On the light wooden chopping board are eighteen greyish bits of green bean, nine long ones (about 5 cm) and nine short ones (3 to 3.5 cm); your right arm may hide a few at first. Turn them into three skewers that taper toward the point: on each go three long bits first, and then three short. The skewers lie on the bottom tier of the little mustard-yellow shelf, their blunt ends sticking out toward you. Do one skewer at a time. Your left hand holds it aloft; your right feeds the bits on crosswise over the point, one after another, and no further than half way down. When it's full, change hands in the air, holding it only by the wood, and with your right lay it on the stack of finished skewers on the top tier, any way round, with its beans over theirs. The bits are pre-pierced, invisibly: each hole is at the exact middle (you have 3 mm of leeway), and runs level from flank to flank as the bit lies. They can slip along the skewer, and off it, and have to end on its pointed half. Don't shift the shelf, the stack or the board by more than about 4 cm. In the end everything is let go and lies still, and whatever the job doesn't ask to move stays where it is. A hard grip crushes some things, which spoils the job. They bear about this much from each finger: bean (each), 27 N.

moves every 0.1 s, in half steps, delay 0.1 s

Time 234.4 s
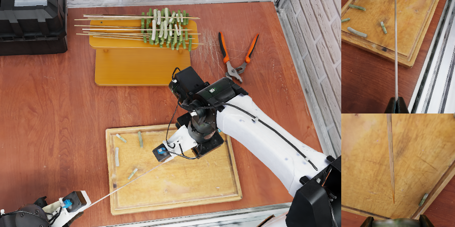C565 R535691315500600499447501585047 L469693273560571538553500415001

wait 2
R497502499
R493506495
R493506495
R494506497
R497506499
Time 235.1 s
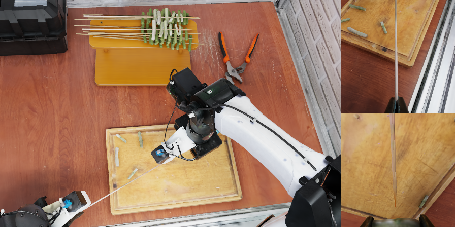C565 R534691314500600499447501585047 L469693273560571538553500415001

R500506500
R500506500
R500506500
R500506500
R500506500
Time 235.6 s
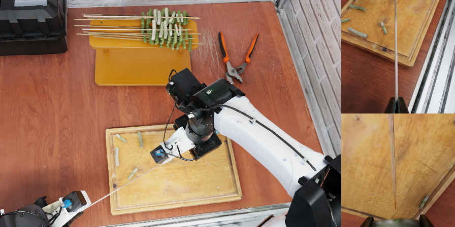C565 R533692314500600499447501585047 L469693273560570538553500415001

R500504500
hold
hold
hold
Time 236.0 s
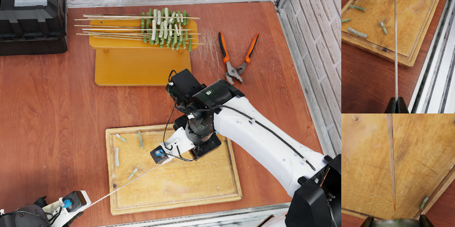C565 R533692314500600499447500585047 L469692273560570538553500415001

hold
R495500496
R491500491
R487500489
R484500488
R485500490
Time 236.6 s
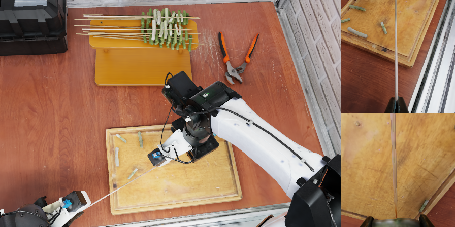C565 R531692312500600499446501584047 L469692273560570538553500415001

R485500490
R482500487
R479500486499500503500
R466502480497502506500
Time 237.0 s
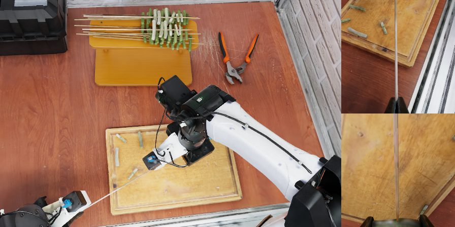C565 R528692310500600499446500584047 L469692273560570538553500415001

R454504475495502507500
R437506464492502511500
R424504457492502514500
R416502455491504516500
